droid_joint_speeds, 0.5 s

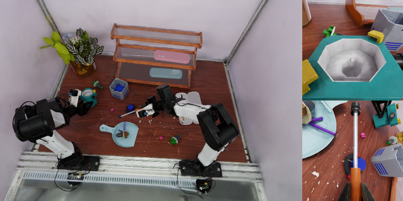R joints 36 98 51 0 -37 -81, 280 12 88, 10 81 -58, 72 34 60, 12. L joints 29 96 21 35 52 23, 333 332 45, 79 -46 -40, -44 -89 16, 58. Camera -135 -40 883, 51 0 -86, 4 -100 2

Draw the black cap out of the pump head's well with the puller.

[0.00, 0.00, 0.00, 0.01, -0.01, 0.00, 1.00, 0.00, 0.44, 0.02, 0.83, 0.00, -0.02, 0.82]
